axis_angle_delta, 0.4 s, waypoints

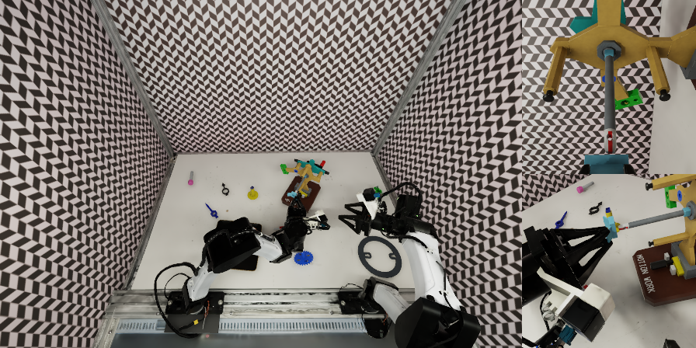R 242 -227 211, 50 79 -35, 78 -59 -20, 56. L 330 -71 151, 99 -13 -2, -2 1 -100, 19. Camera -120 56 881, 63 1 -78, 0 -100 -2

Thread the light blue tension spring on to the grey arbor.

right position: 0.0 0.0 0.0; rotation: 0.51 -0.73 0.45 0.1
left position: 4.6 -3.0 -0.7; rotation: 0.85 0.13 -0.51 1.2; gripper: 0.0
